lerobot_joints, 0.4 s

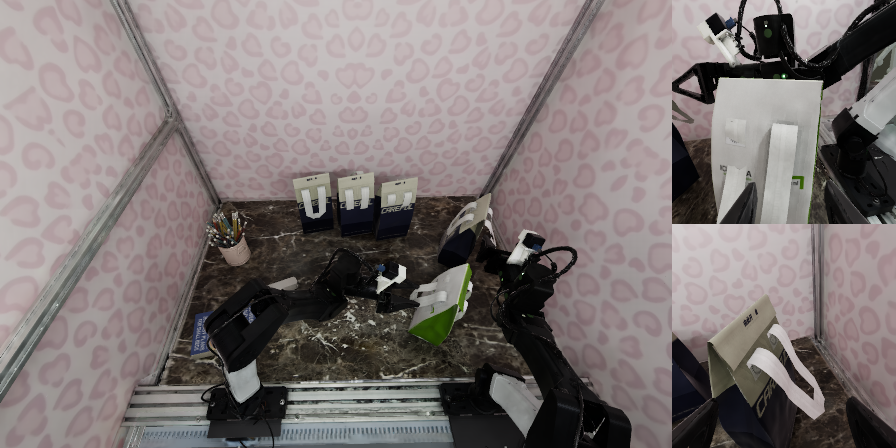R joints -19 55 22 29 -7 7, 339 -394 237, 98 -19 -8, -20 -97 -14, 89. L joints -49 102 50 49 52 1, 198 -125 220, -20 -98 -2, -98 20 2, 47. Camera -103 70 877, 63 0 -77, -2 -100 -1
{"right_j1.pos": -19.1, "right_j2.pos": 54.6, "right_j3.pos": 21.7, "right_j4.pos": 29.2, "right_j5.pos": -7.2, "right_j6.pos": 7.2, "right_grip.pos": 100, "left_j1.pos": -49.4, "left_j2.pos": 102.0, "left_j3.pos": 50.3, "left_j4.pos": 49.3, "left_j5.pos": 52.2, "left_j6.pos": 1.4, "left_grip.pos": 53}

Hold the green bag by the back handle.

{"right_j1.pos": -19.1, "right_j2.pos": 54.6, "right_j3.pos": 21.7, "right_j4.pos": 29.2, "right_j5.pos": -7.2, "right_j6.pos": 7.2, "right_grip.pos": 100, "left_j1.pos": -51.2, "left_j2.pos": 103.1, "left_j3.pos": 49.9, "left_j4.pos": 52.0, "left_j5.pos": 49.0, "left_j6.pos": 0.9, "left_grip.pos": 51}
